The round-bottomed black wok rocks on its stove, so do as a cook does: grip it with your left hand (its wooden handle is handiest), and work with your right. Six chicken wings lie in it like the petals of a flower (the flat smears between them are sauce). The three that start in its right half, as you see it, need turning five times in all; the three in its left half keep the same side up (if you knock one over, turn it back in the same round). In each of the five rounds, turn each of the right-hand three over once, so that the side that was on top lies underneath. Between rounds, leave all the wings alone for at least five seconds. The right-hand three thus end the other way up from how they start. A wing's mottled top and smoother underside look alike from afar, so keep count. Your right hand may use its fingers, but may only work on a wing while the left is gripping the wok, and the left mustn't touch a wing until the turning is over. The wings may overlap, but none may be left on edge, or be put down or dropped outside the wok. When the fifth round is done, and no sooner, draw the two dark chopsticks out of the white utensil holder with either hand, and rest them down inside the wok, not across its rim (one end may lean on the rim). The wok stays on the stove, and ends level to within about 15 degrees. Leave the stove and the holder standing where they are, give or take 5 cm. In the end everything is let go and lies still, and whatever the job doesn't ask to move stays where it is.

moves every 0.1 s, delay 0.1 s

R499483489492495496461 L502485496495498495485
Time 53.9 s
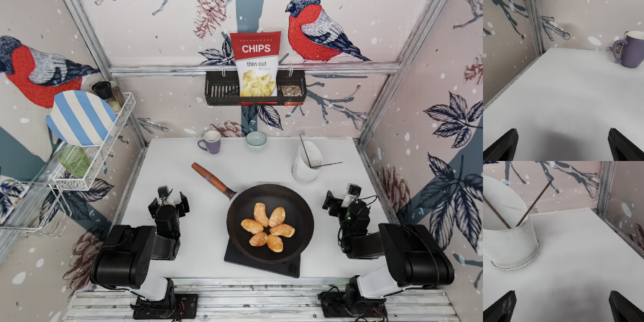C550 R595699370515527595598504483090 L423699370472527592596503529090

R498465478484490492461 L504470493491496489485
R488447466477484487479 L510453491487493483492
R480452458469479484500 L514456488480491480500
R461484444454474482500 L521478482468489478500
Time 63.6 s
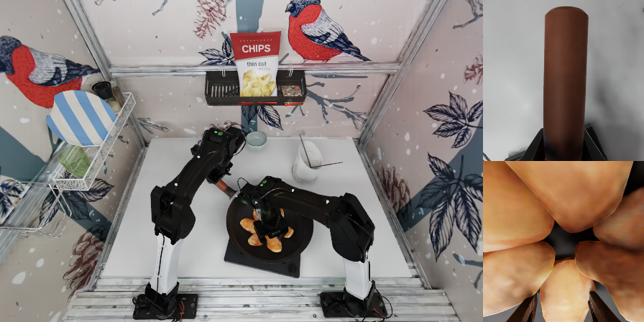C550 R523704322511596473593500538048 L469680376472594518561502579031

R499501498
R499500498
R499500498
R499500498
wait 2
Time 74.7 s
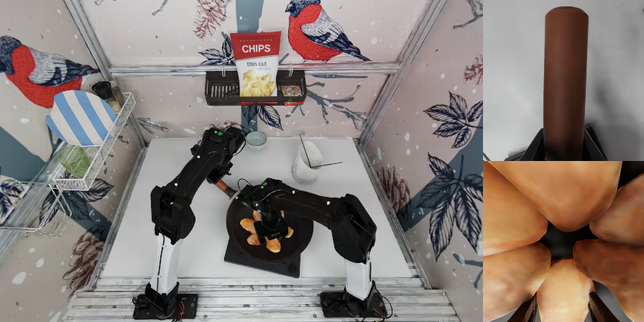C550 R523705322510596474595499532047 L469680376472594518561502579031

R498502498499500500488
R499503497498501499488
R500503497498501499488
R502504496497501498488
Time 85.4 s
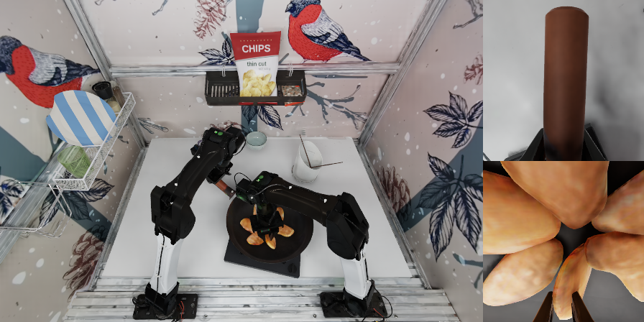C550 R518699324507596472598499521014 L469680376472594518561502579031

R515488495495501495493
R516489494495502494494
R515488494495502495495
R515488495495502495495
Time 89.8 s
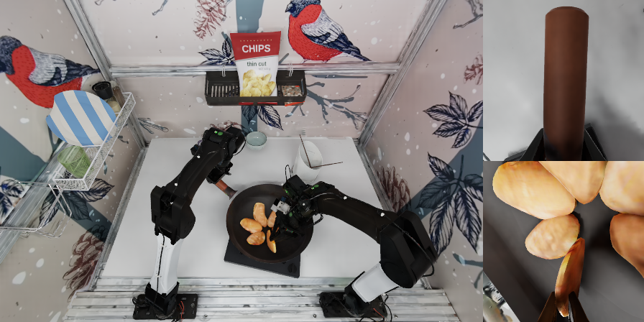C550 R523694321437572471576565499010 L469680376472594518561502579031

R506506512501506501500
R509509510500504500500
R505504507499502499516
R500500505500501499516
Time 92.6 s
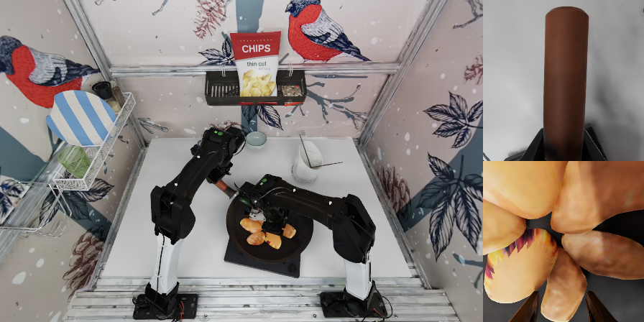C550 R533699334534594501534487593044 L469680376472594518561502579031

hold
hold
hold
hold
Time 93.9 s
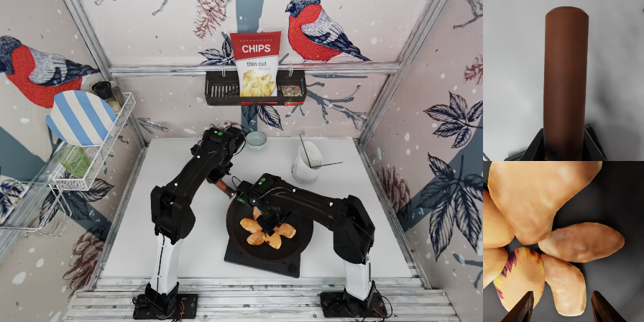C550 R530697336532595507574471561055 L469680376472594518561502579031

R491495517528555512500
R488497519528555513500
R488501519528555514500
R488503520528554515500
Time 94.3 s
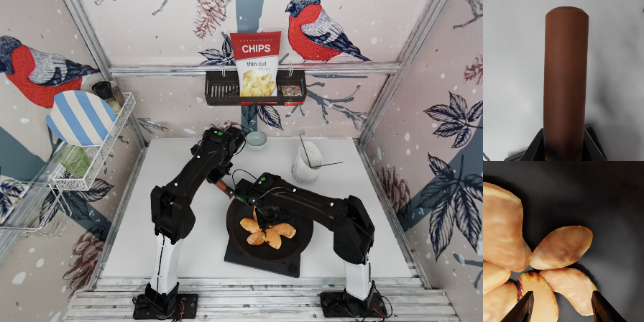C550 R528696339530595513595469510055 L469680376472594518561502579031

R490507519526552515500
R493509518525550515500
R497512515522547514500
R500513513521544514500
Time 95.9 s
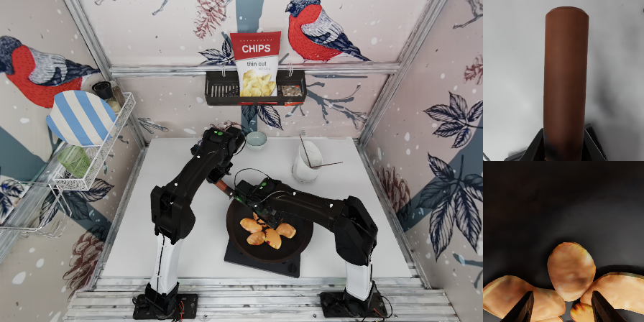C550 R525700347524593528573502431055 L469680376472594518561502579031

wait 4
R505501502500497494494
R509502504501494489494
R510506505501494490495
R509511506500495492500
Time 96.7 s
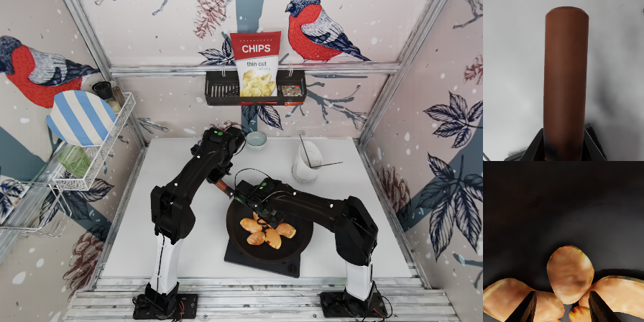C550 R525700347525592529573501432050 L469680376472594518561502580031

R508516505499497494500
R506518505498498495500
R504517506499499497500
R504517506499499497500
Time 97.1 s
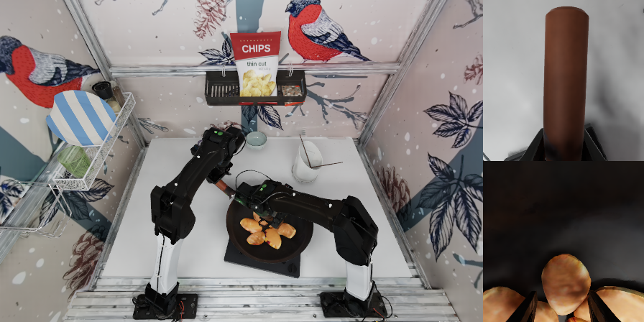C550 R528701348529591531576499435048 L469680376472594518561502580031

R502516505499499497500
R501512504498499497500
R501511503498499497500
R501510503498499497500
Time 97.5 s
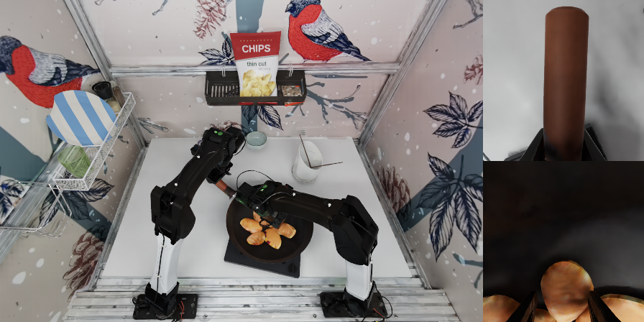C550 R528703348529590532576499435048 L469680376472594518561502580031

R501510502498499497500
R501510502498499497500
R501508502
R500505502
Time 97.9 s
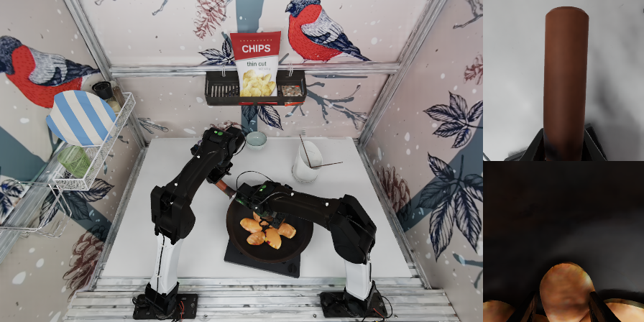C550 R529704349530590531576497435048 L469680376472594518561502580031

R500503501
R500502501
R500502501
R500502501
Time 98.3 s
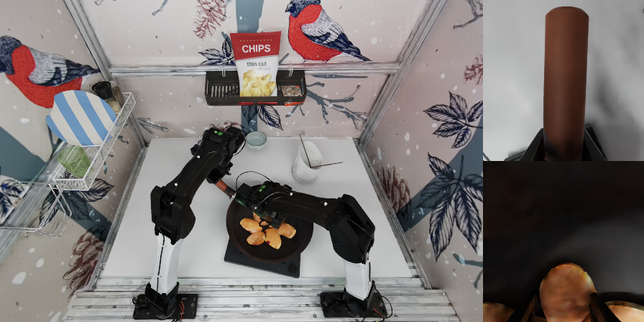C550 R529705349531590531577496436048 L469680376472594518561502580031

R500502501
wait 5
R499501501500500501494
R499501500500500500494
R499501500500500500489
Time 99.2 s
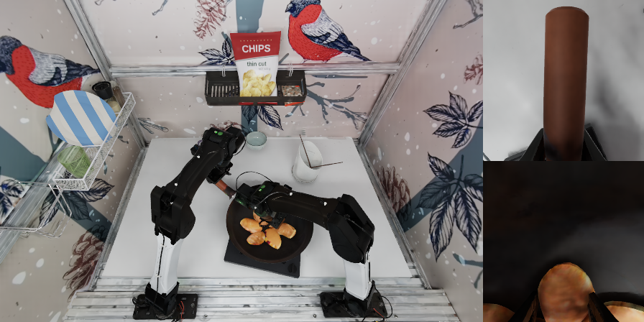C550 R529705349531590530577495436046 L469680376472594518561502580031

R499501501501500501492
R498501502501500501495
R499502501
R499502501
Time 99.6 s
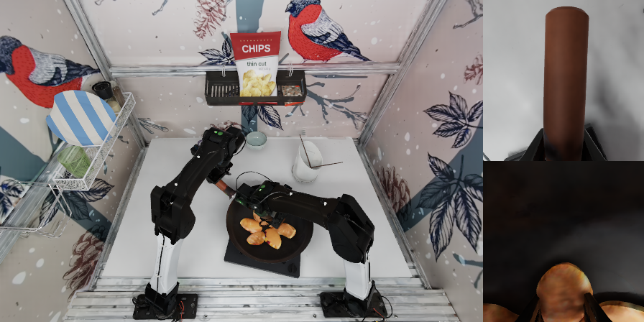C550 R529705348532590530577494436038 L469680376472594518561502580031

R499502501
R498501500501501501494
R498499500501501501494
R497497499501501501488
R497495497501500501488
R497493496500500500488
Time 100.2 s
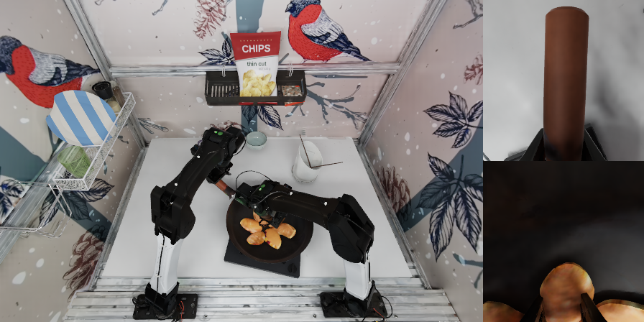C550 R529704349531590530577495436032 L469680376472594518561502580031

R497492494500500500488
R494483490500500500488
R491474486500501500489
R492475486505496506491
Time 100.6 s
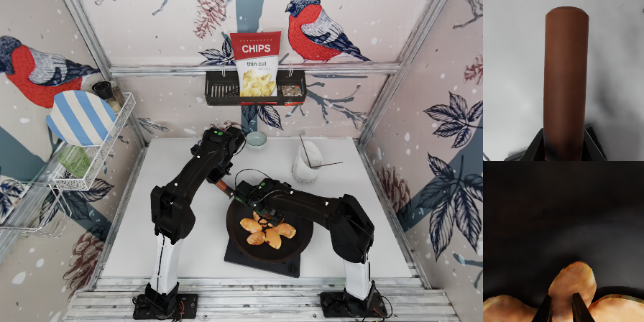C550 R528702349531590530576496436015 L469680376472594518561502580031

R493479487510491512493
R495482488515486519495
R494480490518483524495
R490480494520480526495
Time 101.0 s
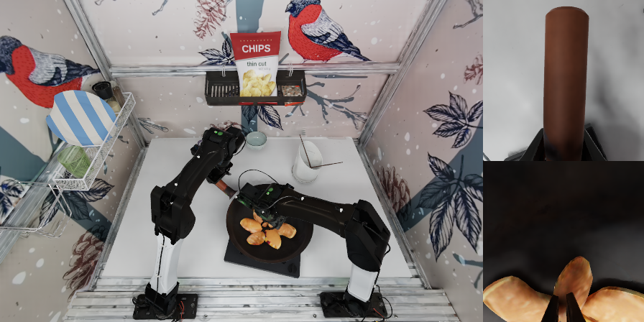C550 R527698347518590541580511441006 L469680376472594518561502580031

R486481497522478527500
R482481500523478528500
R478481502523477529504
R477482506522479528500
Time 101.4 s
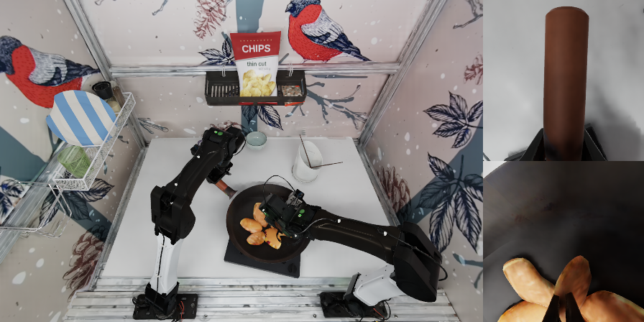C550 R528696345489580558583540461004 L469680376472594518561502580031

R477483508521480527500
R480484506516485519500
R483484503511489512504
R487485499507493507504
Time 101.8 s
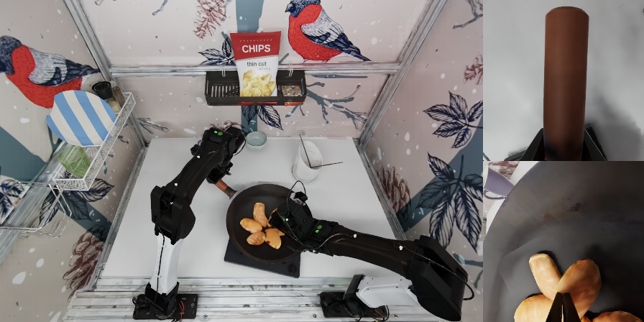C550 R526696347465566567577561480000 L469680376472594518561502580031

R487483498506494507500
R489484497504495506500
R491486496503495505500
R492487497503496505500
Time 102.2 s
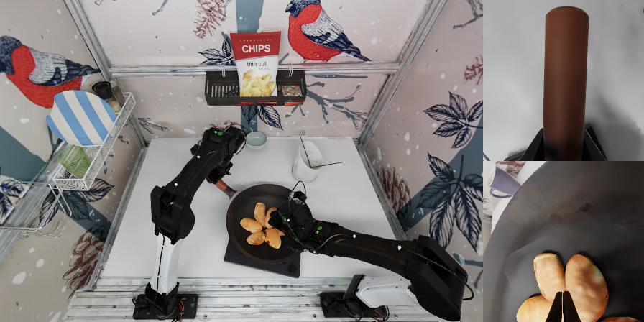C550 R524695347461563567576563484000 L469680376472594518561502580031

R494488498503498504500
R497492498502499503500
R499497498
R499500498
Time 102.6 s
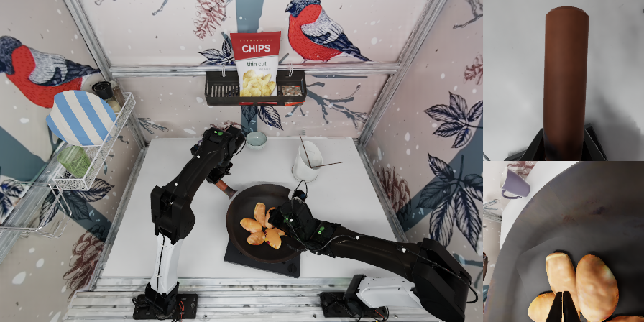C550 R523692347458560568574567487000 L469680376472594518561502580031

R499501498
hold
hold
hold
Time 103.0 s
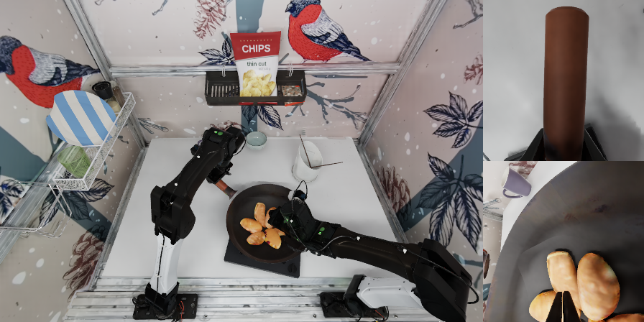C550 R523692347457559568573567488000 L469680376472594518561502580031

hold
R501501501494502490540
R502502502489505481540
R504506504483507471535
R509514503479509465512
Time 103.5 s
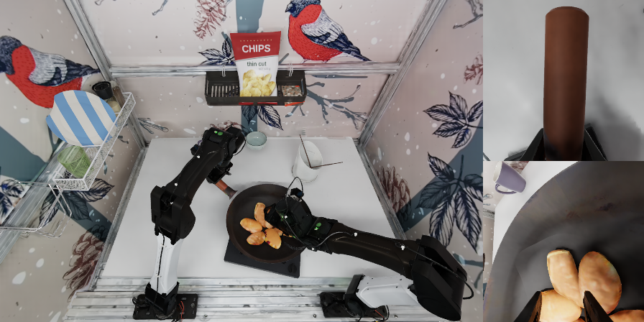C550 R520691347462566565578560485042 L469680376472594518561502580031

R519525498475510459506
R526530493472510456500
R529528491472510458500
R531523489473509460500
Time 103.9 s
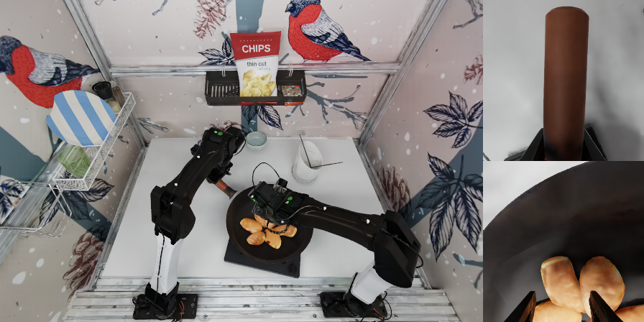C550 R517694351486584552590533472051 L469680376472594518561502580031

R531515488481507470500
R530508487488505479500
R528503489493504486500
R521500494497503490500
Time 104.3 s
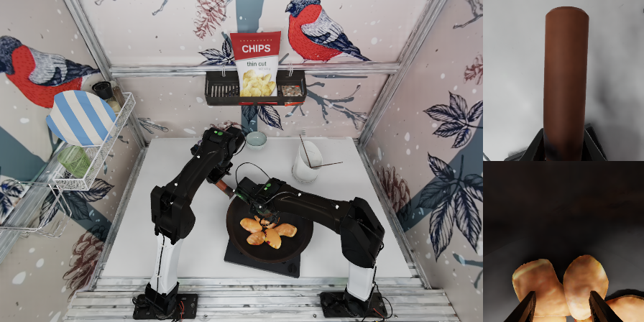C550 R520700349512593534593501464051 L469680376472594518561502580031

R515499498498503492500
R513499500499503493500
R510499501500502495500
R507501500500502496500
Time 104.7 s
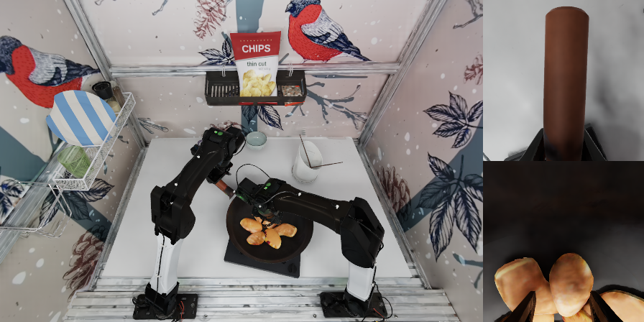C550 R523699348517593532593496463051 L469680376472594518561502580031

R505502500
R502502500
hold
hold
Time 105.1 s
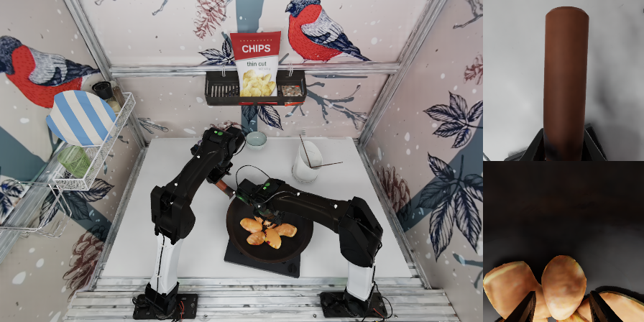C550 R525700348520593532592493462051 L469680376472594518561502580031

hold
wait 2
R498495505506495501494
R498490510512491501494
R498487515518487500488
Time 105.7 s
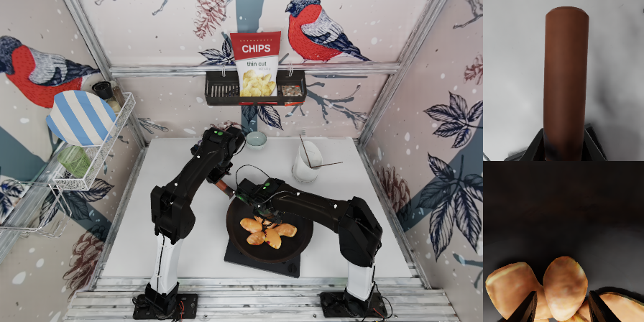C550 R524699348520592532592493462049 L469680376472594518561502580031

R497483518523484500488
R493482519525482500488
R491485520526482500488
R490489518519487501488
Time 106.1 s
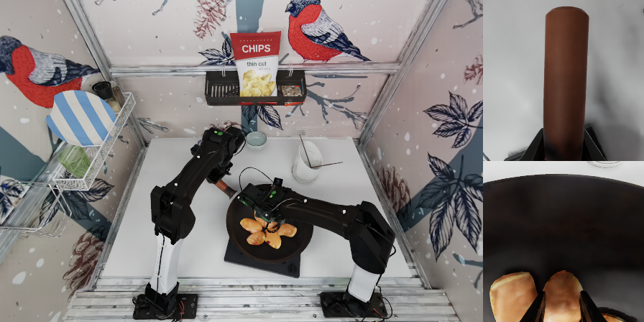C550 R526698352518584551596496474030 L469680376472594518561502580031

R491491515513491502488
R491496516509495503488
R495503516506496502490
R498507514504497501492
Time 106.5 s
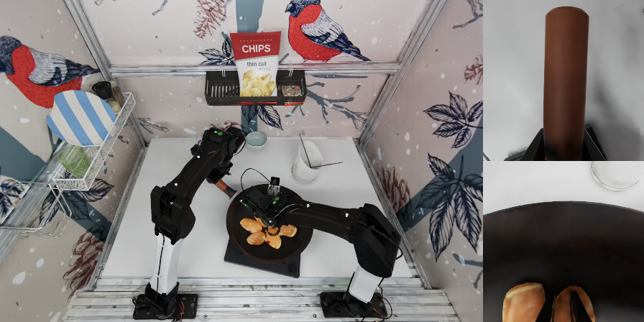C550 R524698356513578561598498481011 L469680376472594518561502580031

R500509512503498501495
R499509508
R498508504501497502500
R493507502499496505500
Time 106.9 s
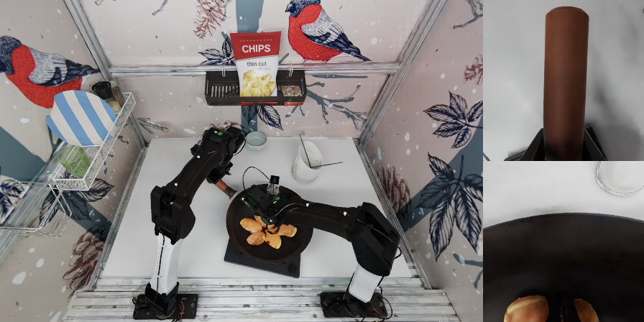C550 R524699359511577563598500482000 L469680376472594518561502580031

R489507500498495508500
R483507498496493512500
R479507496496491515500
R485501494497493511500
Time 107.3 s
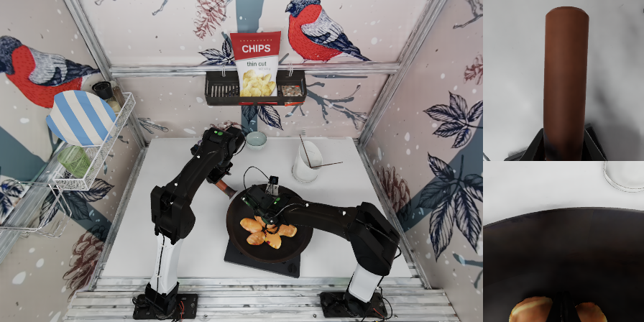C550 R522701359507578563599504484000 L469680376472594518561502580031

R490494494499495508500
R494482491501496505500
R497476487501497504500
R500475485497502503540
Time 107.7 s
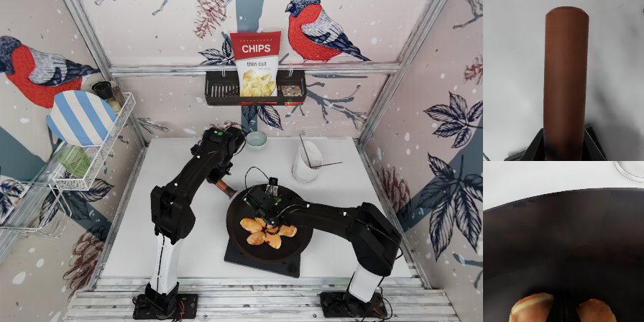C550 R521702358502580560599508486000 L469680376472594518561502580031

R500477485493506502540
R502483484490510501536
R506494480486513499514
R510510474482514496507
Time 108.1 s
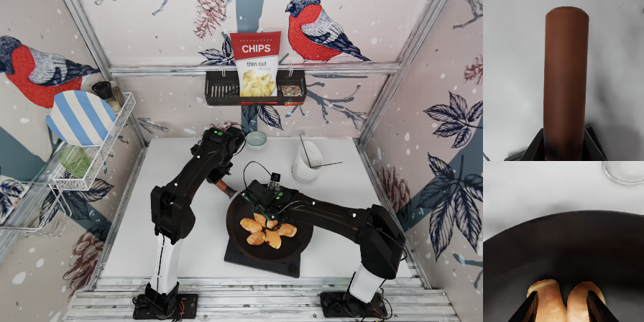C550 R521694356504581558598509481046 L469680376472594518561502580031

R512519472480515495500
R511521476481515495500
R509519480483514496500
R506513486488510498500
